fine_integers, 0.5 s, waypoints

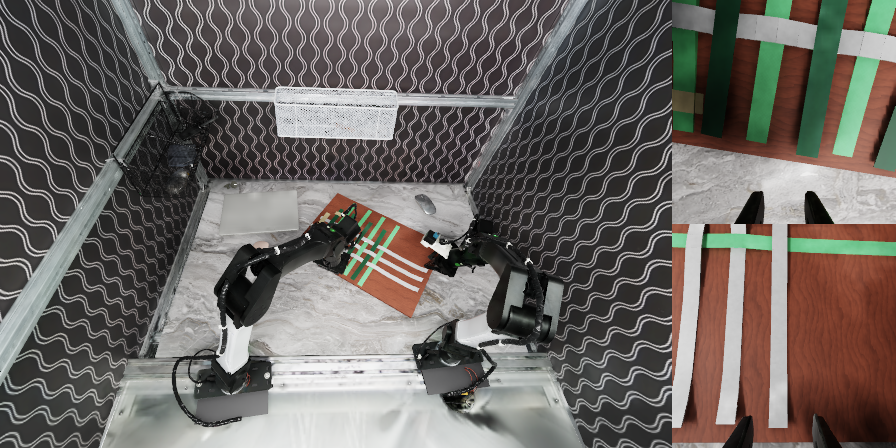R 271 -321 73, 37 44 -81, 78 -63 1, 34. L 292 7 63, 22 -8 -97, -49 -87 -3, 24. Camera -142 83 885, 59 -11 -80, -12 -99 4
27122,-32144,7341,-25012,-12033,-8087,3383,29244,656,6261,29902,-7952,3616,2443

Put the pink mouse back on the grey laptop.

26639,-32043,7231,-25012,-11924,-7750,3406,33431,15385,7540,29536,-5017,7310,2342
